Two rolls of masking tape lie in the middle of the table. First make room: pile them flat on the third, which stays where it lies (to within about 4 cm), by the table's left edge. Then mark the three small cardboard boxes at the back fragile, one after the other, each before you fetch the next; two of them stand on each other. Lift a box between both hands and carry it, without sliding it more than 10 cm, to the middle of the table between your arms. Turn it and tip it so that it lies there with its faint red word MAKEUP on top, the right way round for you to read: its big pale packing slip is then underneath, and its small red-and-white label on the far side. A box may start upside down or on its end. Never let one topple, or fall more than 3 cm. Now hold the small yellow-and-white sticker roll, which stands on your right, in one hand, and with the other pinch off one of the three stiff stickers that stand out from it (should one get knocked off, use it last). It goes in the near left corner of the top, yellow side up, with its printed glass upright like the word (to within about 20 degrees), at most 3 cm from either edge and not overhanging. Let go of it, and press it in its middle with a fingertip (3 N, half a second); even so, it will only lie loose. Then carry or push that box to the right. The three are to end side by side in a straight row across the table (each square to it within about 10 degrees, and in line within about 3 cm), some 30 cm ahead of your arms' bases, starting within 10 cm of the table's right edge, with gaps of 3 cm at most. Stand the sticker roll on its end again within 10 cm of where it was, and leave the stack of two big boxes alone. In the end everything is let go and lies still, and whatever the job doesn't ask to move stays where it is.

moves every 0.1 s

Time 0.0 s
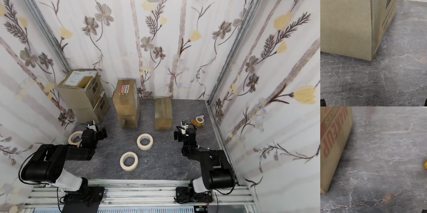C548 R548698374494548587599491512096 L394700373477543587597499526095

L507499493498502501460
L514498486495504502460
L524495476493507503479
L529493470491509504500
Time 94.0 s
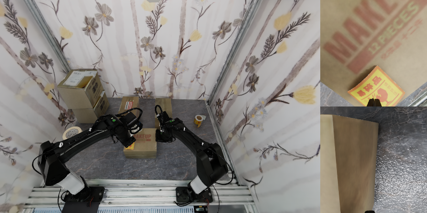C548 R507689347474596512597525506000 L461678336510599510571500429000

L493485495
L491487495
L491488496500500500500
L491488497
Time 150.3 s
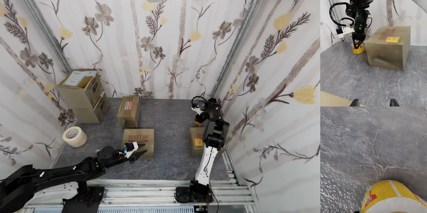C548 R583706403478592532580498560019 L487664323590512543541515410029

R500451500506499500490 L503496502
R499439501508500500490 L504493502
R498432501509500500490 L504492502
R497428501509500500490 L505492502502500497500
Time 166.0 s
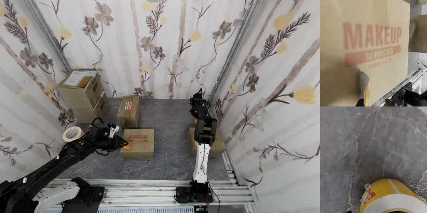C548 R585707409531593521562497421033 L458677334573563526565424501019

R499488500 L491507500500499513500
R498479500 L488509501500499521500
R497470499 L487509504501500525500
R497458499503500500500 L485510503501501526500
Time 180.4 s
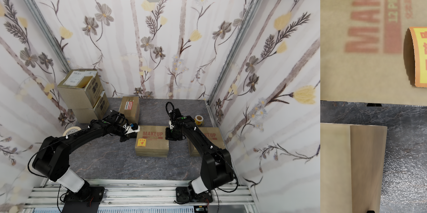C548 R523685347475596511597525502000 L470687350574567504503503400000

R497490497501488518500 L566478503504507483500
R497490500501489518500 L567478503505507483500
R498490502501489518500 L568477503505507483500
R500492503502489518500 L570478501506507482500
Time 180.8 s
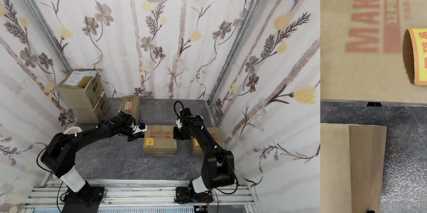C548 R535685349475596511597525502000 L482687352577564504503502400000

R501495504502490518500 L571478500506508482500
R497504505502491517500 L564488496505508483500
R493512505503491517500 L555499492503508485500
R483519503502492516500 L542506491503508487500
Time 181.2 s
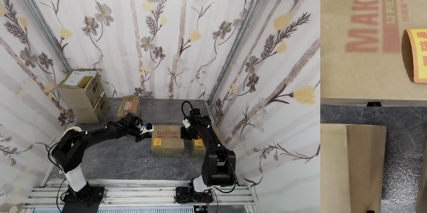C548 R546688351476596513597524502000 L493690353580560503502501400000

R476524501501494516500 L532512490504509489500
R472521500501494515500 L523511489504508490500
R474517498501495514500 L520508488504508490500
R483509498500495510500 L512503487503507492500
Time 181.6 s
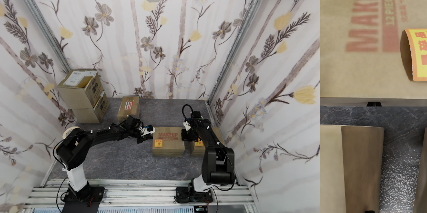C548 R547694351476596513597524503000 L494695353581558503502502400000

R491505496499496507500 L504503486500506495500
R502501496499498502500 L496507486498505499500
R513500497500500497500 L488510486496503502500
R513499497499500494500 L486504490496502501500
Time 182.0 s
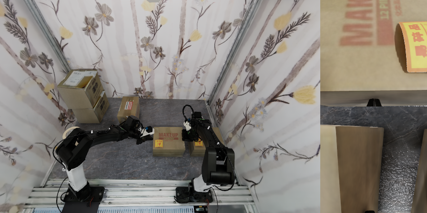C548 R548694351476596514597524504000 L493696351581558501500501400000

R513498498499501492500 L486496493497501500500
R509492498500500493500 L489491498
R507488498500500495500 L493491498500501499500
R505478497499500497500 L497496496
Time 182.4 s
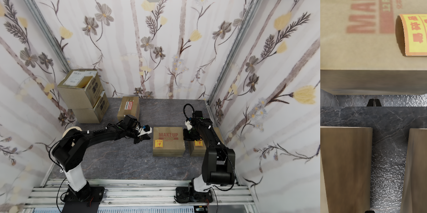C548 R551692352481597514598519503000 L489695352581559501501500400000

R503472497 L500498495
R502470495 L501497496
R501480492 L501496497
R501484490 L502496497
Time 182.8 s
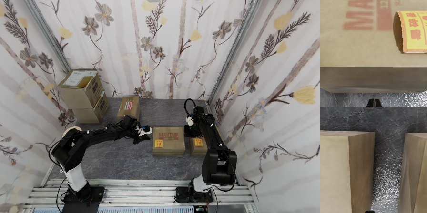C548 R551684353482597514598518504000 L489695351580560501501499400000

R501486490 L502496497501501497500
R501485493 L502496498
R501486494 L501497498
R501487494 L501500498
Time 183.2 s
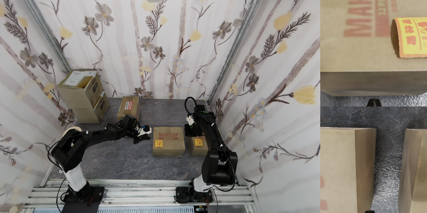C548 R551680352481597513598518503000 L489694351582558501500501400000

R501488495 L500502498
R501488495 L500502499
R501489495
R501492495
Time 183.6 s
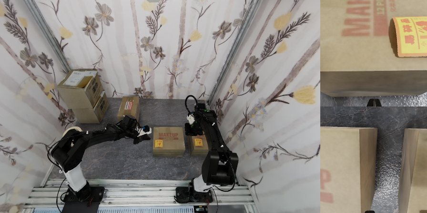C548 R551677352481597513598518503000 L489694351582557501500501400000

R501495495
R502497496
R502497497
R501497498
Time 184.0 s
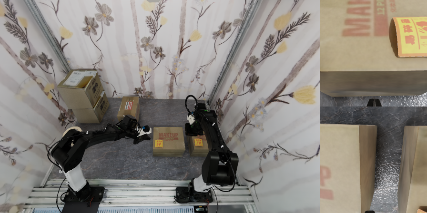C548 R551677351482598512598518503000 L489694351582557501500501400000

R500497499
hold
hold
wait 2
R500498509502500500500 L501508499500500503540
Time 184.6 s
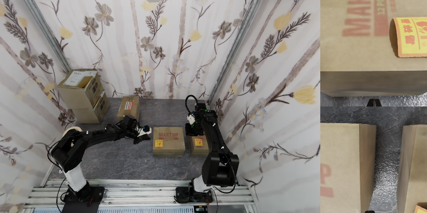C548 R551676351483598513598517504000 L489694351582557501500501400007

R500495517504500500500 L502514499500500505540
R500491530507500500500 L505521500500500507540
R500492539507500500500 L508527500500499508532
R499495545507500501500 L516525500499500507523
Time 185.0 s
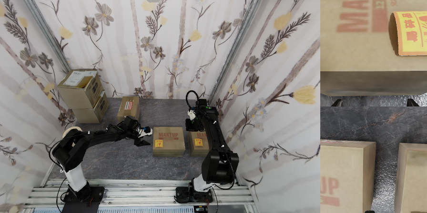C548 R552671359483596521599516505000 L490697350580560500500500400065

R498497544507500501500 L520519502500499506508
R498500533505500501500 L518510506501499504500
R497500529505500501500 L518505508501498502500
R497500526504500501500 L518505509
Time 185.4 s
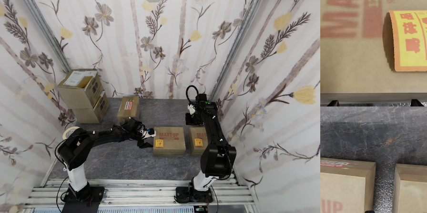C548 R553668368484595527599515506000 L495699349578562500499500400069

R496501526504500501500 L519506508
R496504520 L515506506
R496505517 L514505506
R496505517501501502500 L513506507
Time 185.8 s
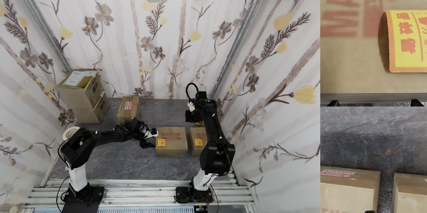C548 R553666372484594531599515507000 L498699349578562499500499400069

R496505518502501502500 L514506507
R496506516 L514506506
R496506516 L514506506
R496505517501500502500 L515505506
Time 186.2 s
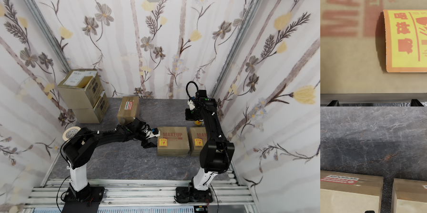C548 R553666375484593532599515507000 L501699349578563499500499400069

R496506515 L514505506
R496508512 L511505506
R495508510 L508506506
R495508508 L507506506
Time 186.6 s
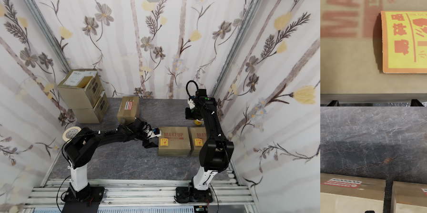C548 R553665376484593533599515507000 L503699349578563500500499400069

R496508508 L506506506
R495508508 L505505505
R495508508 L503503503
R496507507 L502501502
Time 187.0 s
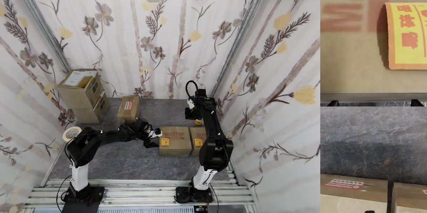C548 R552667377484593532599515507000 L504701351577563501501500400069

R496504505
R498501503
R498500501
hold
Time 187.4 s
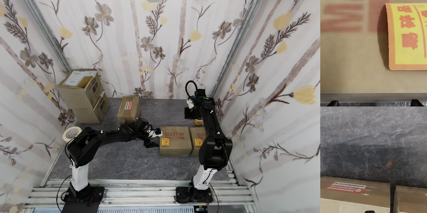C548 R552667379482593533598516507000 L504701351577563501501500400069

hold
hold
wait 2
R495502501502498500540 L492497500500501500460
R489503503504495500540 L485494500500501500460
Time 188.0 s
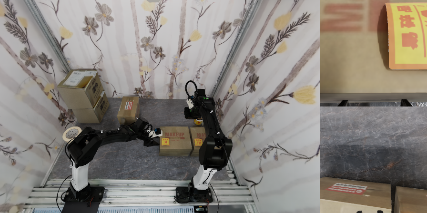C548 R551668379482593533598516508027 L504701351577563501501500400040

R481505506507490500527 L473490501500501501460
R476503508510487500500 L463485501500501503469
R473501510514484500500 L455478505501501507479
R472497512516483501500 L454473507502503510500
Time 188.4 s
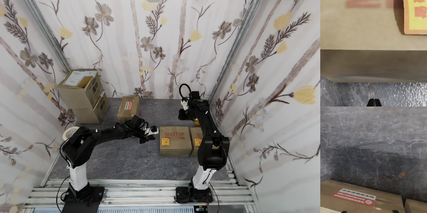C548 R543673381477591535597517520041 L496698355575566503503501400000

R477492511516485501500 L462476505502504510500
R478489513517485501500 L463475506502503512500
R477489512518484501500 L460476506501501514500
R478490510517485500500 L460477506501499514500
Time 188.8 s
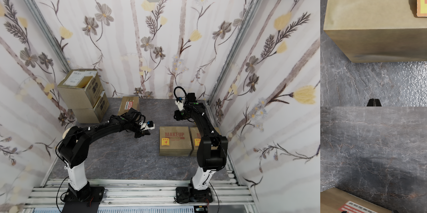C548 R536675384470586541592515535041 L487691360568573504502504400000

R476491510517484501500 L456475508502496514500
R475490512518483501500 L454474507502494515500
R478489511517484501500 L457475505502494514500
R477490511517484501500 L456472506502492513500
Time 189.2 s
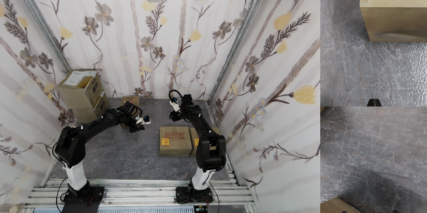C548 R528676388463580546586511550041 L478685366558580511507508401000

R476491511517483501500 L454472506502491513500
R477493510516484501500 L456473505502491512500
R476496510516484501500 L455472506503490513500
R475499511516483501500 L454471505503489513500
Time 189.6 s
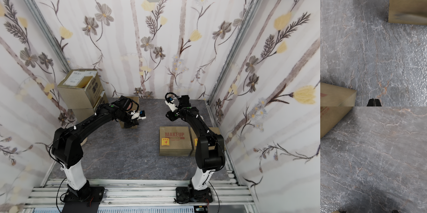C548 R521675390455573551577504563041 L468678371548586519517513402000

R478501510514484500500 L457472504502489512500
R476503511514484500500 L455471504503488512500
R475505511514483500500 L454470504502487512500
R477506510513484501500 L457473502502488511500
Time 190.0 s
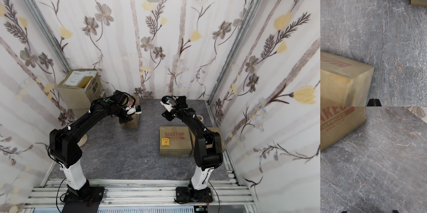C548 R514675394446567552567496574041 L458671376537589528525520405000

R477506510513484501500 L455472504502487510500
R476506510514483501500 L453475505502486510500
R477504509513484500500 L456478504501486509500
R475505509514483500500 L455481507501486509500
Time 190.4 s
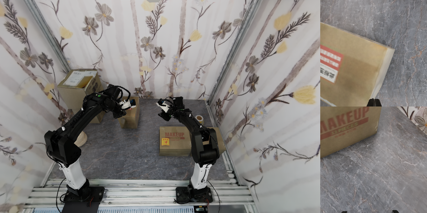C548 R507678396439561549555489583041 L447662381526589537535527410000

R475502509514483501500 L456486508500487508500
R478498510513486501500 L462492506499490507500
R480495510513487502500 L466501507498492505500
R482492510513489502500 L471507505497494504500
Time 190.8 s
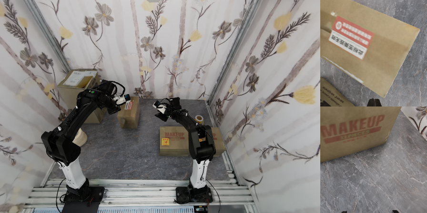C548 R501680398432557546544482588041 L438658386519588543542532415000

R484493509512490502500 L475507506498495503500
R487494508510491501500 L478504505499496503500
R488495507509492501500 L483503505499497502500
R490495507508493501500 L486502505
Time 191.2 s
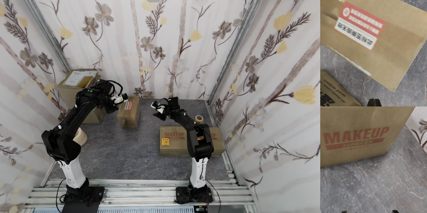C548 R497680400428553545538476589041 L434659388516589543546532417000

R491496506507494501500 L487504505500499501500
R492496505506495501500 L486505505
R492497505506495500500 L487505505500500500500
R492497505506495500500 L488507504
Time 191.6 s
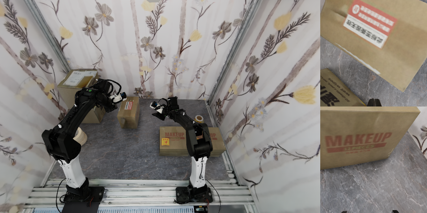C548 R495680400426552544534473590041 L431659391515588545547534418000

R494496505505496501500 L491507501
R496497504504497501500 L494507499
R498497503503498501500 L495506497
R498497503503498500500 L495506497
